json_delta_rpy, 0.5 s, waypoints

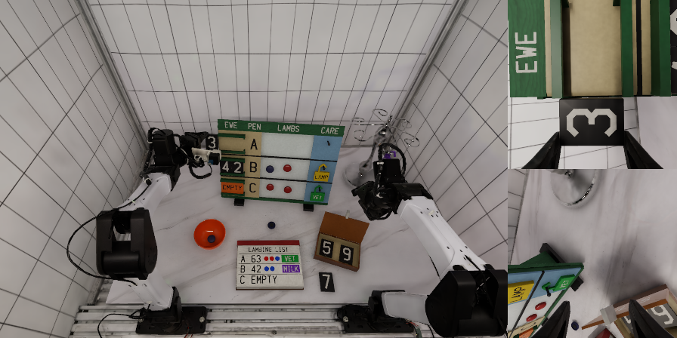R 314 -299 173, 48 1 -88, -76 -49 -42, 59. L 503 229 269, 82 -50 -28, -31 3 -95, 59. Camera -142 57 885, 65 0 -76, 0 -100 -1

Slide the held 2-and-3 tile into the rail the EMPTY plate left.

{"right": {"position": {"x": 1.5, "y": -2.5, "z": 1.8}, "rotation": {"roll": -0.4, "pitch": -1.0, "yaw": -0.2}, "grip": 0.64}, "left": {"position": {"x": -1.9, "y": -5.1, "z": -1.3}, "rotation": {"roll": -0.2, "pitch": 0.5, "yaw": 0.5}, "grip": 0.51}}
